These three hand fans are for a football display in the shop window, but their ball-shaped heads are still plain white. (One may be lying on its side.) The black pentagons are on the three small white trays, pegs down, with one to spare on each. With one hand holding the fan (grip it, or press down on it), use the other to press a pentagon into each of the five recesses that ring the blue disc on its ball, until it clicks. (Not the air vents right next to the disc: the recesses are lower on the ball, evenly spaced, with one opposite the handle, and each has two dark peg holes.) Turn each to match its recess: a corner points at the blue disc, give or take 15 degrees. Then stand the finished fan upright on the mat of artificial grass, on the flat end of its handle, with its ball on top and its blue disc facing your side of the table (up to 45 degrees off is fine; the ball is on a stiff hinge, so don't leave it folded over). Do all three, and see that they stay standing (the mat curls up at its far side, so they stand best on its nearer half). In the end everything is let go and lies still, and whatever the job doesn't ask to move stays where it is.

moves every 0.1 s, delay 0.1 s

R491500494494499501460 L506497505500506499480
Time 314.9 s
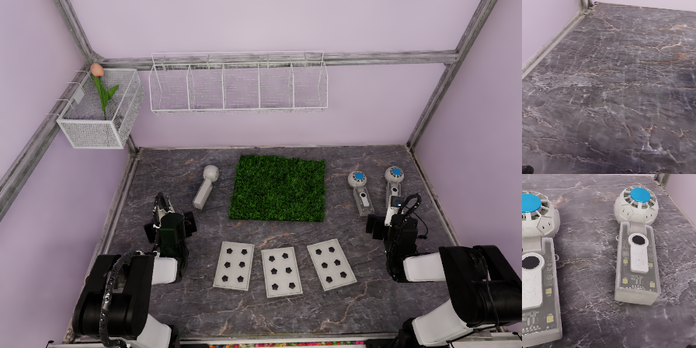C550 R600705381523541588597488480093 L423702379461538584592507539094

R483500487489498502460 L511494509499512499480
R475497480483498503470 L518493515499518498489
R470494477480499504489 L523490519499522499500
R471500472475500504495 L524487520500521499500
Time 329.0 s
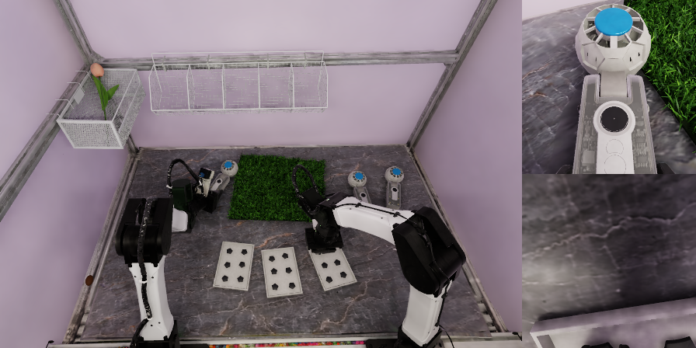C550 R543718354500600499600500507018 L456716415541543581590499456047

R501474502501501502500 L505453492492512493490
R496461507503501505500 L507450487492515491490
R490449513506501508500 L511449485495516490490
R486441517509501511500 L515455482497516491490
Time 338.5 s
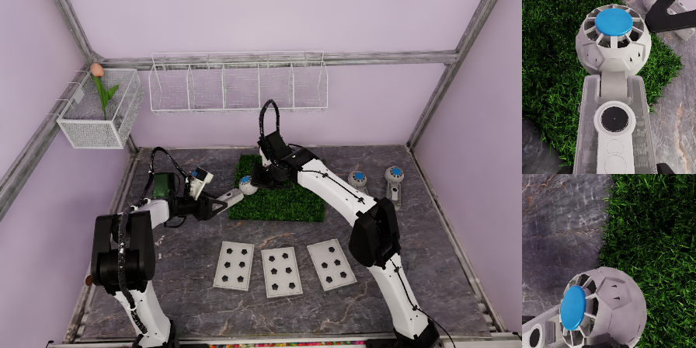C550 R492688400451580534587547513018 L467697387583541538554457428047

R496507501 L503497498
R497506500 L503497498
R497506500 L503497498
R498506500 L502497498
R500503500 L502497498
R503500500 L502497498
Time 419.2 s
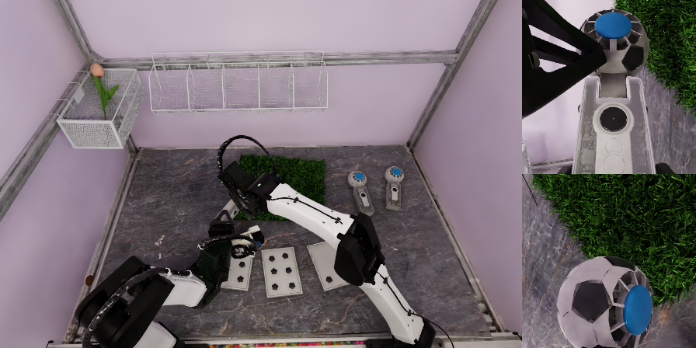C550 R483691386481581555560554441018 L470693372503522597504597478047

R498496498
R498497498
R498497498
R499497499
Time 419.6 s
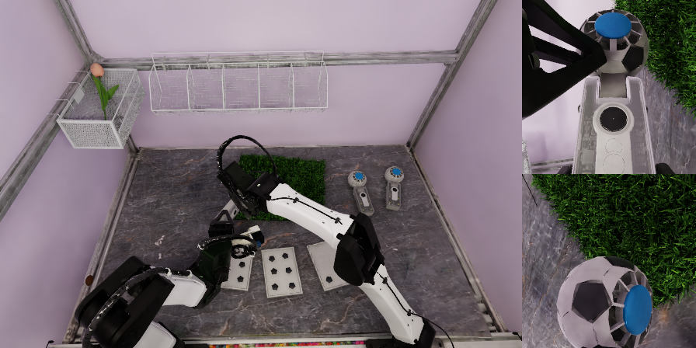C550 R483691386482581555560554441018 L470693372503522597504597478047

R500497500
R500497500
R500498500
hold
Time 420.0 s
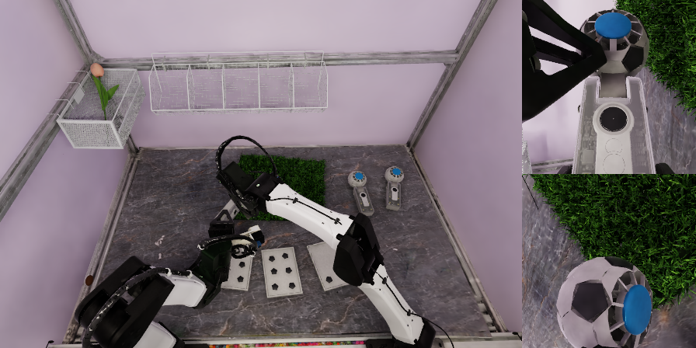C550 R483691386483581556560554440018 L470692372503522598504598478046

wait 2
R498497501
R497496501
R497496501
R498498501
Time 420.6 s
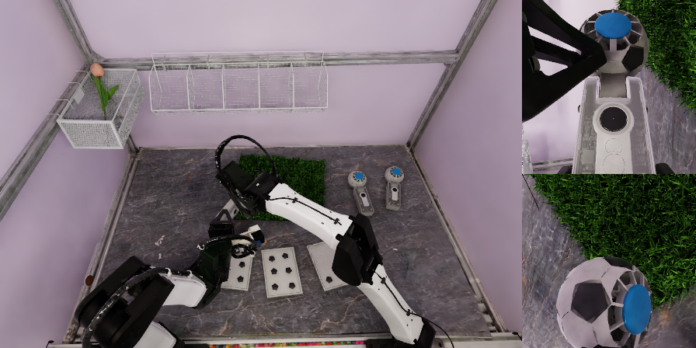C550 R483690386483581556560553440018 L470692372503521598505598479046

R499498501
R499498501
R498498501
R498498501
R498498501
R499499501 L501502500
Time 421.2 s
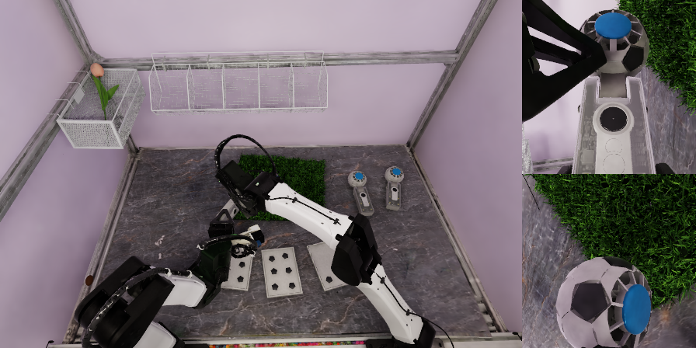C550 R483690386483581556560553440018 L470692372503521598505598479046

L501502500
L501502500
L501502500
L501502500
L501502500
R499499500501500501527 L501502500
R499498499501500501527 L501502500
R502494495500500500516
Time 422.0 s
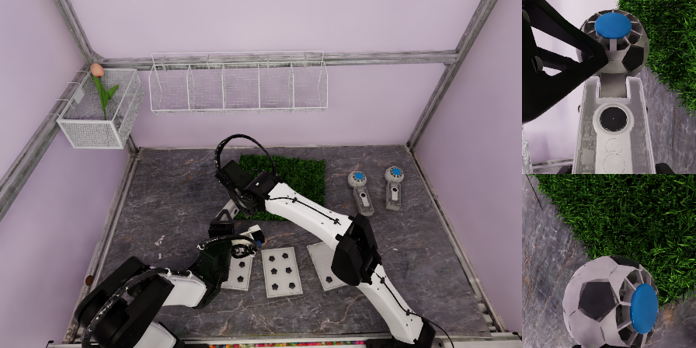C550 R482690387482580557559556441043 L471692371504522597504597478046

R506489489 L497499501
R507483486 L497498502
R508479482 L497498502
R510472477 L497498502
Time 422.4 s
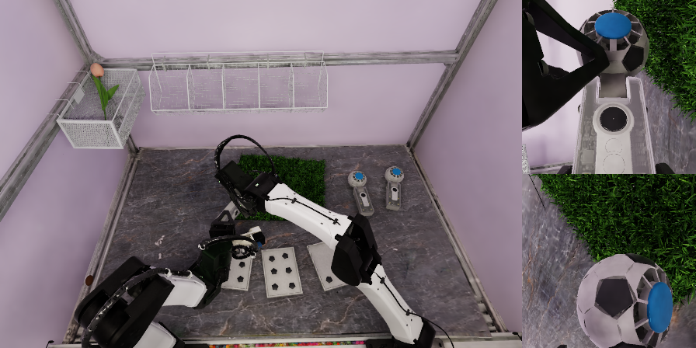C550 R482690387482580557558556441043 L471693371504523597504597477046

R512465473498498499500 L497498501
R515459470498497498500 L497498501
R517458468498497498500 L498498501
R527461471497494497500 L504496503502500491490
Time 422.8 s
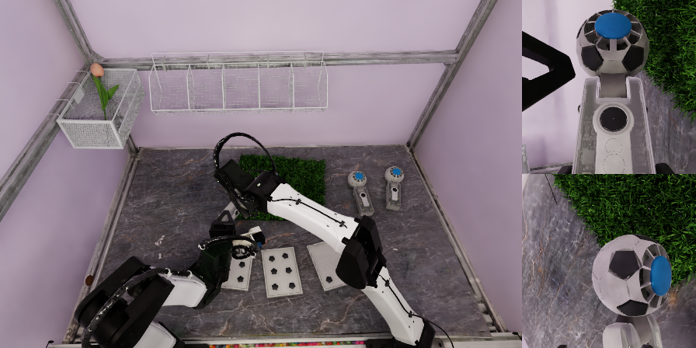C550 R481682383480579558558558443043 L471693371504523597504597477046

R535465475496492496500 L511493505502501483490
R542466479496490495500 L517492507502502476490
R540466481495488496500 L521490508502503473490
R542469483495487496500 L523488508502504471490
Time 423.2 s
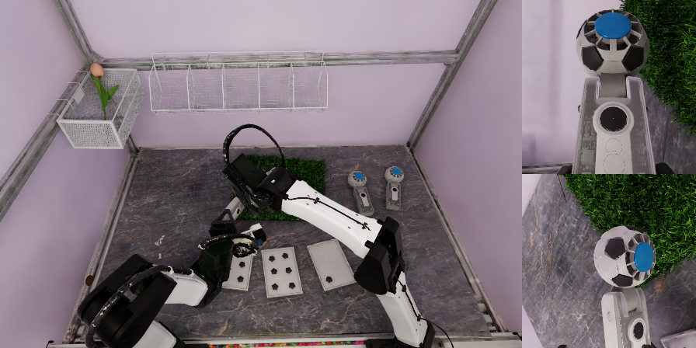C550 R488672378477579557562558446043 L473692373507521598517596478046

R541472481495486496500 L524487507501505470490
R542475481494485496500 L525487506501506470490
R541475482494484496500 L525488506500506469490
R538481485494484496530 L526489505500506470490
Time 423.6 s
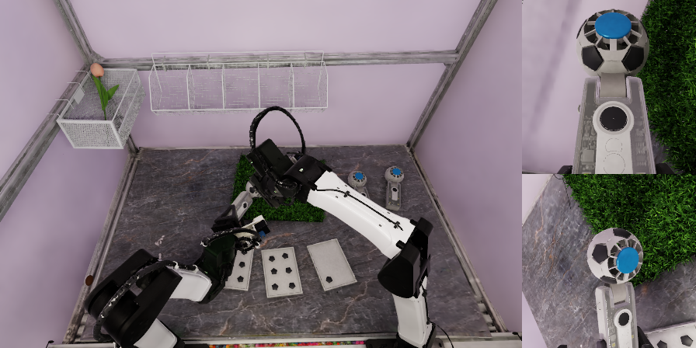C550 R499662378472579555567557452043 L479689375515517597542588478046

R534488487494484496530 L526489505499507470490
R527499490494483496515 L526488504499507470490
R521505493493483497500 L525487504498507469490
R507511492494484497500 L522488503499507474490
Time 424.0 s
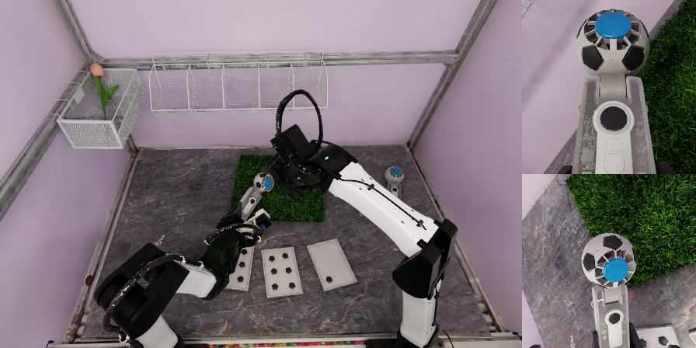C550 R510659380468581550573554459073 L486687377525512596566571474046

R496511490495486499500 L518490502499506480490
R489513488495488499500 L513493501499505485490
R487515489495490499500 L511494500499504489490
R488516490495491499500 L510495500500503491490
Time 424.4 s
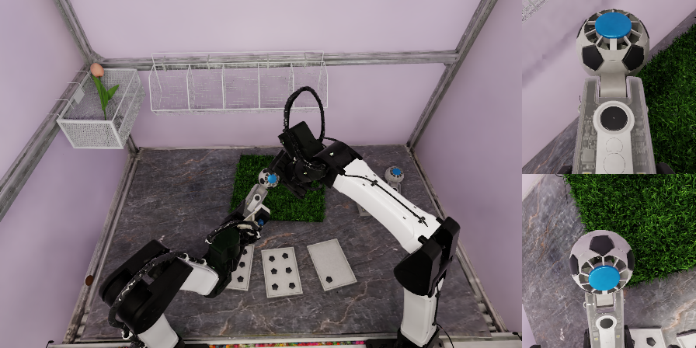C550 R510661382464581547576554465073 L490686377530509595576559471046

R489516490495492498500 L510496501500503493490
R490515490495493499500 L509496501500503494490
R490515490495493499500 L508496501500503495490
R490514491495494499500 L508495501501502495490
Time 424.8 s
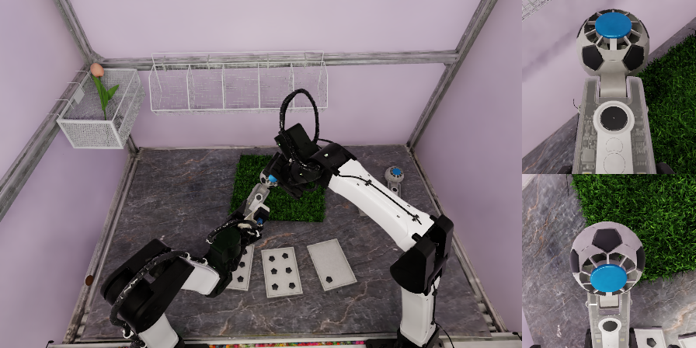C550 R507663382463581545577554467073 L491685377531508595578554469046

R492515490495494498500 L508496501501502496490
R494513490495495498500 L507496501501502497490
R496509489496495499500 L506497501501502498490
R497507489496495499500 L505497501
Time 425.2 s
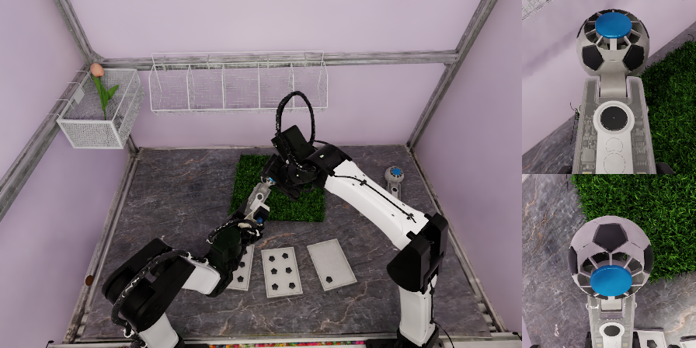C550 R506665383463581545578553468073 L492685377532507594580552469046

R498507489496496499500 L505497501
R498507488495496499500 L504497501
R498507488495496499500 L504498500
R499506489495496499500 L503499500
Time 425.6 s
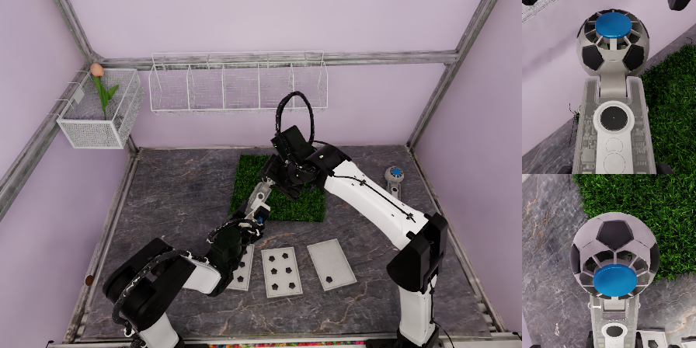C550 R505665382462581544578554469073 L492684377533506594580552469046

R501506491496498498500
R502505493497499498500
R502504496
R502502498
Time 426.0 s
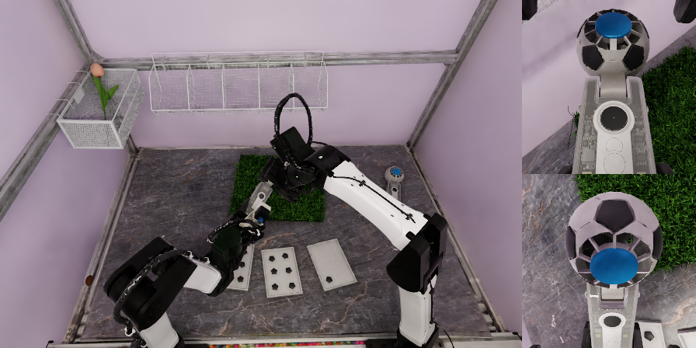C550 R505666380461583540580552469073 L493684377534506594580551468046

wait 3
R500499501
R500499501
R500499501
R500499501
R500499501
R500498501
R498507507
R496515513
R493523517
